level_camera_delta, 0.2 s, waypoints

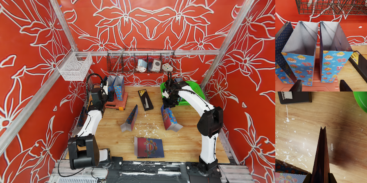R 196 724 492, -19 98 4, 97 18 19, 24. L -221 634 582, 17 35 92, 99 -6 -16, 50. Camera 881, -2 74 67, 100 2 0

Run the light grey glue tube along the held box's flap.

R514465497510499515496 L523519496487488499501
